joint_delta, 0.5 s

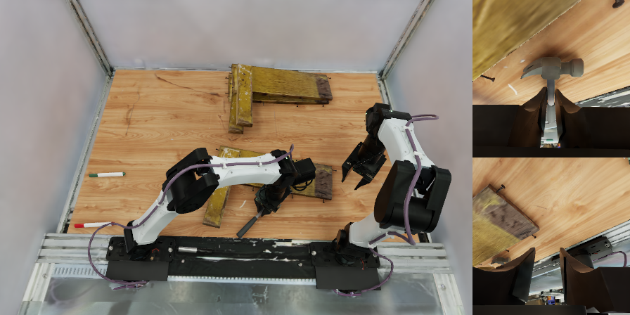R joints -11 87 63 -70 2 28, 204 -334 97, -9 -2 -100, -64 -76 7, 37. L joints -69 129 101 -63 0 -27, 130 -65 21, -2 3 -100, -67 -74 -1, 10. Camera -179 6 934, 48 2 -88, 3 -100 -1

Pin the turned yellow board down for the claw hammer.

R492489503522478504499 L495512499518495490514
